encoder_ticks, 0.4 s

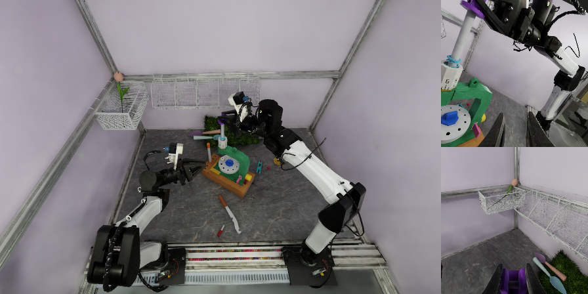R joints 35 98 103 -12 -24 -3, 406 41 430, 54 83 -12, 84 -54 -1, 22. L joints -9 70 29 71 68 -57, 262 123 322, 23 -95 18, -87 -12 49, 23. Camera -113 59 888, 63 -1 -78, -2 -100 0
2450,3168,3225,1915,1780,2015,22,1941,2845,2383,2857,2826,1399,23

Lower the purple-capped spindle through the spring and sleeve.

2451,3163,3201,1931,1785,2014,20,1941,2845,2383,2857,2826,1399,23
